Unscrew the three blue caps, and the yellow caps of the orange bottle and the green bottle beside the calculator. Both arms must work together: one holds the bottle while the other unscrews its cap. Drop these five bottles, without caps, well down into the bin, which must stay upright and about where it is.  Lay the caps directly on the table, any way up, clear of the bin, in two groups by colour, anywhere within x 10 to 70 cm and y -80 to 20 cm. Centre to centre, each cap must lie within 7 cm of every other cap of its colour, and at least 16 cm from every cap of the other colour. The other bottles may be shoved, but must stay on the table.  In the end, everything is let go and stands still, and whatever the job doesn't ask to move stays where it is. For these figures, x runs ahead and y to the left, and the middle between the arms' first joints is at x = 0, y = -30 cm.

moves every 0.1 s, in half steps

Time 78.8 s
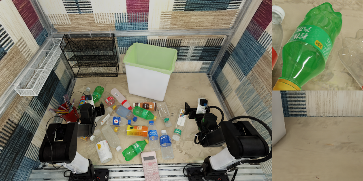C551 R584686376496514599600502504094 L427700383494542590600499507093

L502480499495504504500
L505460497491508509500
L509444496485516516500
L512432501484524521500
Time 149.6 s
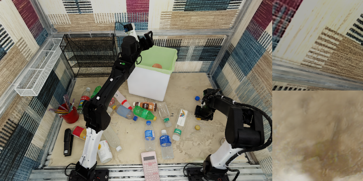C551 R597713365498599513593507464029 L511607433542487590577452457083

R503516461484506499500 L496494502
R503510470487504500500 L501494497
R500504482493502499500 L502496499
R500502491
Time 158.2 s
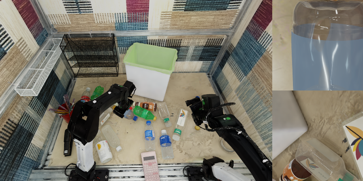C551 R571669359483570569545568442087 L478705368499599515557488581077

R454494487503498507500 L506592526501504497494
R435490480506494517500 L504574522501504497489
R435486480509496524500 L502560519501502497489
R437488479510498531500 L502546514499502498489
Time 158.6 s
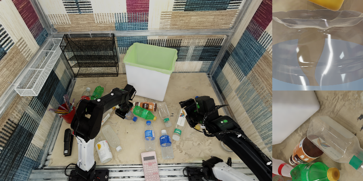C551 R560667355473566570543574447087 L479713370500599517558486581062

R432494477507496534500 L501536511497502499489
R429500476505494538500 L500532504496502500489
R428498479504492540500 L499532503496502500489
R426496475503490543500 L498510501496502500489
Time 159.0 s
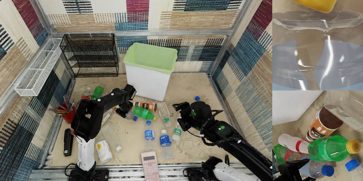C551 R550666350459559570533581451087 L479713371500598518558485580055

R423492473501488544500 L496490497496502500494
R424490472501486544500 L497460495496502500494
R429490472498486543500 L499430494496502500494
R443492478497488535500 L503422496499500498504
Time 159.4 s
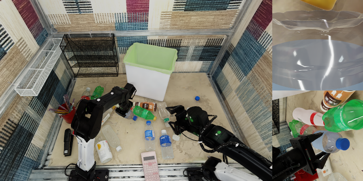C551 R539665346444550566520586453087 L479709371499599516558487581055

R441490475495486536500 L505408491506498484500
R437490470494484538500 L507402481511496472500
R448498474495486531500 L507418483511496472500
R446498470492486530500 L512422479511494464500
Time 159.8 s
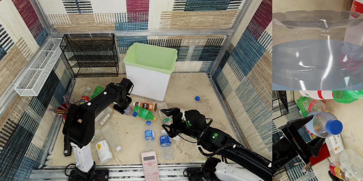C551 R531663342433542561511587451087 L479696369508597522555477580055

R443494469492484530500 L518430474512494456500
R438496463493486528500 L530432461513496449500
R443500465492488521500 L541426461519496447500
R459500475496494515500 L542440476516498455500
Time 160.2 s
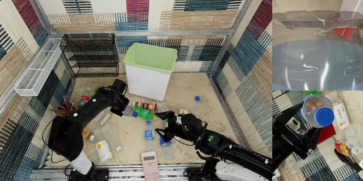C551 R522662336424537553505586448087 L481687362525593528547463580055

R481500493498500510500 L545456478514500460500
R495504504501504506500 L546472480513500463500
R501506506 L543478475511502464500
R500510504 L540472486512502470500
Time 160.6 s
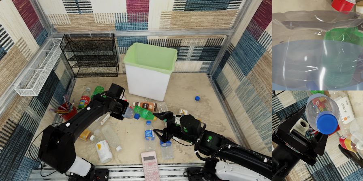C551 R521661335423534553502586448087 L484686357537588532540454579055

R499512503 L538468495512502474500
R501512502 L536474496510502480500
R501512502 L533482491508502480500
R500506500 L530482488507502483500
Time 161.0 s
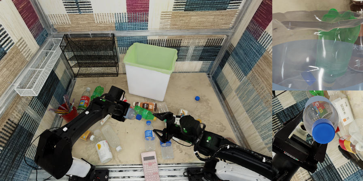C551 R521662335423534554502586448087 L487685355542584534538450578055

L529480491507502483500
L528478493507502483500
L526480494507502483500
L521480499507502486500
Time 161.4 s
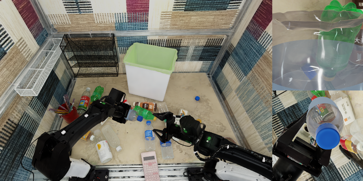C551 R520662336423534554501586449087 L488685353544583534536449578055

L521480501507504488500
L518480505506504488500
L518480505506504490500
L518482505506504490500
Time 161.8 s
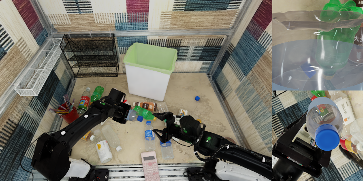C551 R520662336423534554502586449087 L489685353545582535536448578055

L518482505506504490500
L515482504505502491500
L510488502504502494500
L505492502
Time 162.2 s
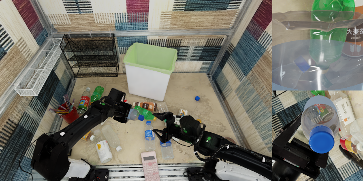C551 R520662336423534554502586449087 L490683353548580536535445576055

L503496501
hold
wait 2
R485512514
R468522526
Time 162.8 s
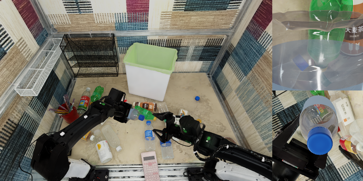C551 R520663336423534554502586448087 L491683353549580536534445576055

R452526538
R446522541
R457500531504500509500
R463474529509500514500
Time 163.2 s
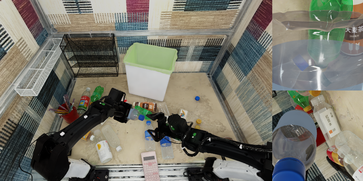C551 R513673341425541552507583445087 L491683353549580536534445576055

R465466528510500515500
R463472529508500512500
R469470524508500512500
R473464522508500512500
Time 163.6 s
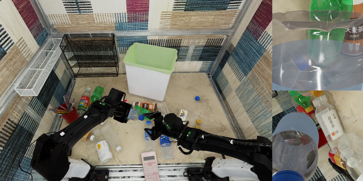C551 R510675343425540552506584445087 L491683353549580536534445576055

R475462521508500512500
R473466522507500510500
R475470521505500511500
R479470517504500509500
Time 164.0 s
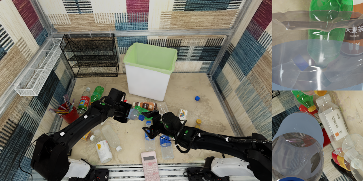C551 R507675345424539553505584446087 L491683353549580536534445576055

R479470517504500509500
R478470519506500508500
R481472516506500508500
R485472514506500508500
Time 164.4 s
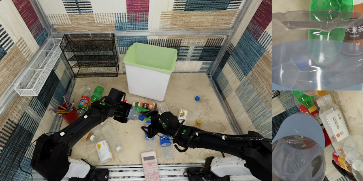C551 R506675346424538553505584446087 L491683353549580536534445576055

R490470511506500508460
R490470511506500508460
R489472510503498507460
R492480506503498505473 L502498504
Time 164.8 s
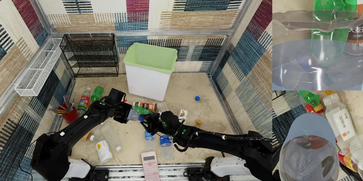C551 R505673347424536554502585448035 L491683352548580535535446576055

R493486503502498504482 L501496506
R494492501501498502491 L501496506
R494492501501498502492 L503496505
R496492500501498502492 L504496505
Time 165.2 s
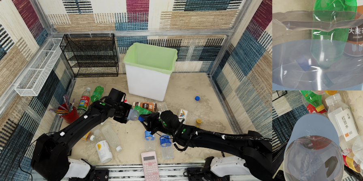C551 R505672348424535554502585448030 L490683353548580535535446576055

R496492500537482476490 L504496505
R497492499573466449490 L504496503
R496494497604450426490
R497496499619444415490
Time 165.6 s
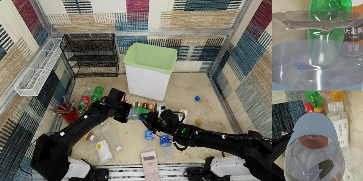C551 R504671348424535554527594477030 L491683353548580537534444576055

R498498496627440408490
R498500496630440405490
R498500496632438404490
R498502496633438403490
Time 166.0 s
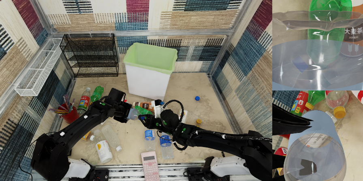C551 R502670345424537553562567542030 L490683354548580537534444576055

R500502496633438403490
R500504496633438403490
R500506496596456428490 L506500495
R500506496560470454490 L509500491
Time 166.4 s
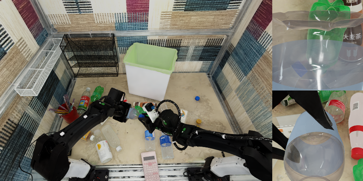C551 R502672344424538554560506580030 L489683354546580538534444576055

R500506496531484476490 L509498491498504496500
R501506497515492486490 L509500491498504496500
R500506496507496492490 L509500491
R501506497505498496490 L509500491
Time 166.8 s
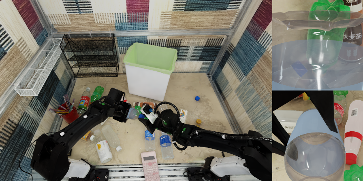C551 R502672343424538554555493583030 L489683354546580538534444576055

R503506496 L508500494
R504506498 L508500494
R504506498 L508500494
R517502490497500499504 L508500494
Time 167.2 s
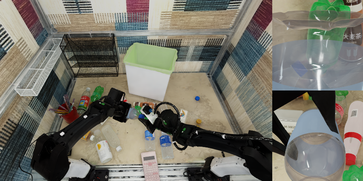C551 R502672343424538553555492583030 L489683354546580538534444576055

R532496483 L508500494
R556490478 L508500494
R575490475
R590494488495506498500 L486484509500496504500
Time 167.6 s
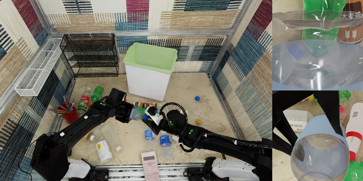C551 R508668340422536552553492585030 L494681352554577534534443575055

R600502501491512495500 L474466515501492511500
R593516504487514491500 L476440525508494512500
R582530501481512487500 L481422538519496511500
R564540496478510486500 L477438535518496514500
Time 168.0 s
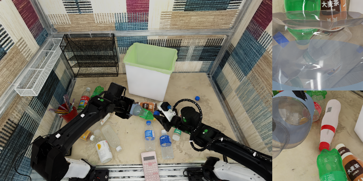C551 R522664343428537558560492579030 L496669354556574537534439571055

R567540501476514487500 L475446541526498517500
R572528508476518487500 L475448550534500519500
R558516506480516492500 L473464546531498518500
R559506512481518493500 L476454556538500519500
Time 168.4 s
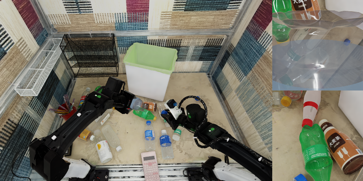C551 R532667346436547561567495574030 L496661357558570542539431561055

R564508514480520494500 L480446565544500519500
R554510512482516495500 L481450562541496516500
R558510514482518495500 L483444572545496516500
R561512515480520494500 L485442580551496518500
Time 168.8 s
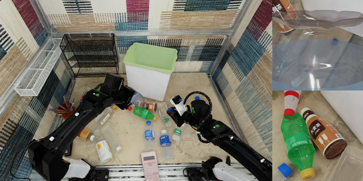C551 R541667350444553564574498567030 L497653362559564550543423547055

R548508513482516495500 L484452574543494515500
R553512519480518496500 L486446582547492515500
R558518519478520495500 L487446588549492519500
R547516515480516496500 L484456583542490518500
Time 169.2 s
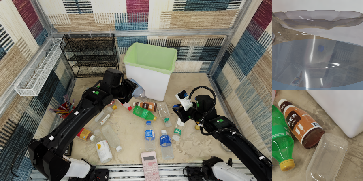C551 R550668356453559565581501558030 L498645368560555558547417530055

R552514520480520496500 L487446588548488517500
R554514521479520497500 L487440593552488517500
R545512516481518498500 L483450586544486514500
R552514522479520499500 L487442593547484515500
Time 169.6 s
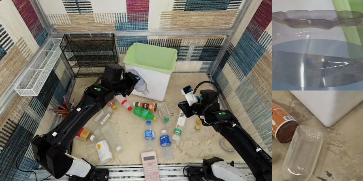C551 R558668361461565565587503549030 L500639376560545566550415513055

R552518522479522499500 L485438598552484517500
R544514519482518500500 L483446590545482516500
R551516522482522500500 L483444595549482514500
R554516525479524499500 L484438601552480515500
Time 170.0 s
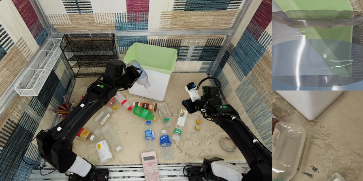C551 R565670367468570563591505541030 L503632384559535572554416497055

R546514522482522500500 L482444593546480513500
R552516526479526499500 L482440597549478514500
R558520528478528500500 L482438602552476515500
R551516522482526500500 L479446590544476512500
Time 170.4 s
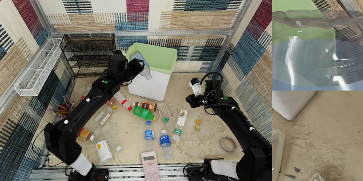C551 R572671374475575561595507531030 L506625394558523578558421481055

R555520527480530501500 L479446594545474512500
R557524526476532500500 L478446599546472513500
R569524542474538501500 L483440612553470514500
R575530546471540500500 L485442618555470514500
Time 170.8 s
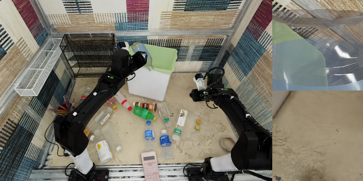C551 R581673383483580557598508518030 L509619405555510583562428467055

R573534541471540500500 L485450618551468513500
R571536537472542502500 L484452616545468512500
R570538535470542503500 L484458616535470508500
R568542536470542503500 L484470616527472505500
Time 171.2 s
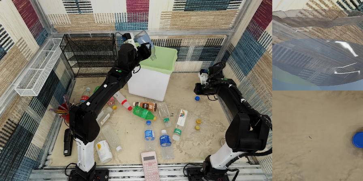C551 R591677393491586551600510500030 L514612419552496585566438457055

R566546537470542503500 L482490606517474503500
R562552532469544504500 L479512596509476505500
R560556529469544504500 L475528572501478506500
R559560527469544506500 L468532553498478505500
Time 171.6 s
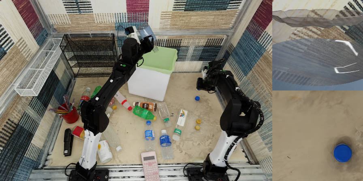C551 R600683405497590543598511482030 L516609428550490586566441454055

R556566524469542506500 L463530540495480504534
R554572521471540505500 L463522538497480504534
R548580517473534504500 L463522538497480504521
R541586511475530503500 L461522539499480503500
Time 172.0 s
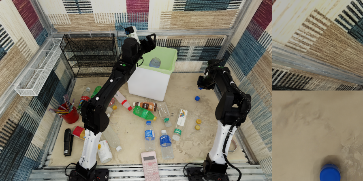C551 R607692413501594534594511467030 L515609429549490587567441455088

R536586505481522502500 L465526534499482503500
R529580501485518501500 L477526526497486504500
R523566498489514501500 L490516516498490501500
R520556499493512499500 L501508506
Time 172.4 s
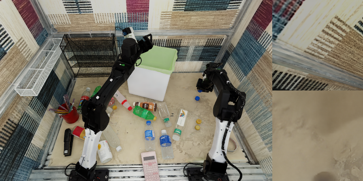C551 R610703416501596529592511462030 L511613434543492590572442461088

R516548501495510498500
R514544498495508498500 L505492496
R514546493493508499500 L502490495
R515546489491508500500 L502490495
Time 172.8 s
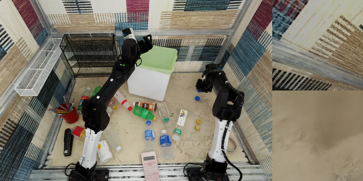C551 R611706418502595531592511462030 L510614434541493591572442462088

R513546485490508498500 L502490495
R509548482488508499500 L502490495
R508548480488508499500 L500492496
R508548479488508499500 L500494496
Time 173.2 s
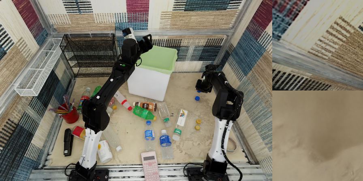C551 R612708419502595532592511462030 L510613434541492591572442462088

R507546477488508499500 L500494496
R507540477488508499500 L500494496
R507536477488508499500 L501496497
R507534477488508499500 L499496498
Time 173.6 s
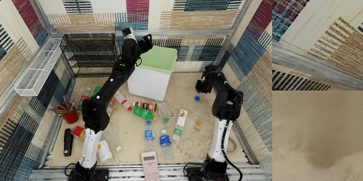C551 R612709419502595532592511462030 L510613434541492591572442462088

R507534477487508500500 L499496498
R506534475487508500500 L499496498
R504532476487506502500 L499496498
R503522479491504500500 L499496498
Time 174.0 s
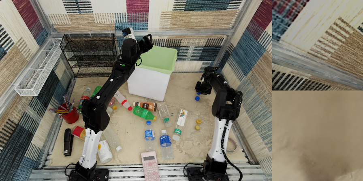C551 R612713417503596528591509459030 L510613434541492591572442462088

R503508488494504501500 L499496498
R504500494 L499496498
R503494501 L499496498
R502492504
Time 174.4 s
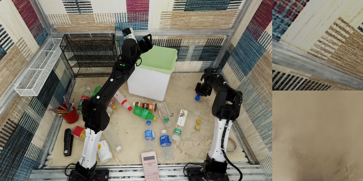C551 R613714415503597525590508457030 L510613434541492591572442462088

R501492506
R502492508
R501492506
R500496504
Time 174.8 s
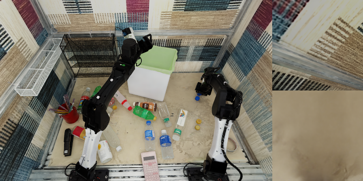C551 R613714416503596526590509457030 L510613434541492591572442462088

hold
hold
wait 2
R500500500500498500514 L492482479
R498500501500498500512 L483464459
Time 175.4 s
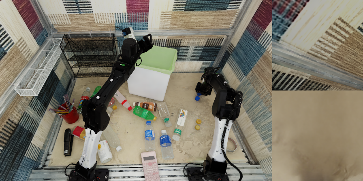C551 R613713416503596526590509457038 L510613433541493591572442462088

R500484500500500500508 L475460434500500500494
R499468498 L473460415502502499494
R497444495 L477480409504502498489
R495430489 L483496413505500497491
